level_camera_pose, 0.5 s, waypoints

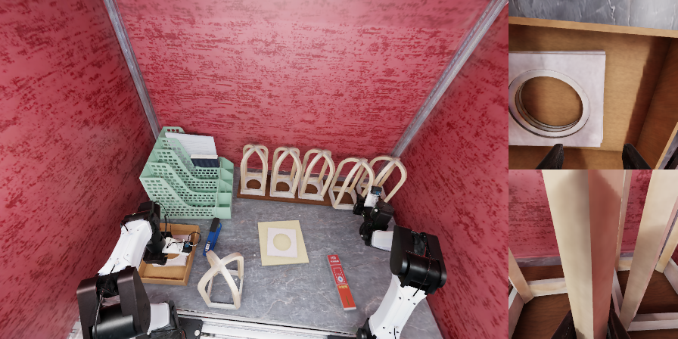R 513 764 574, 16 22 96, 99 1 -16, 21. L -305 792 310, 0 100 0, 2 0 -100, 45. Camera 872, 2 72 69, 100 -3 0
R628691394516522596599501484021 L424698328500600500502500400045

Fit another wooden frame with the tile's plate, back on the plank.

R625681373514516598599500486000
